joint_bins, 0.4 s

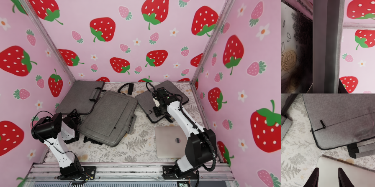R joints 19 90 77 -60 1 0, 327 -199 150, 29 9 -95, 31 -95 1, 35. L joints 19 118 25 82 2 -89, 406 443 56, 94 29 -18, 17 6 98, 23. Camera -92 -88 879, 63 1 -78, 0 -100 -2

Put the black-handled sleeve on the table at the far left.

128 128 128 128 128 128 99 128 129 128 131 128 128 0
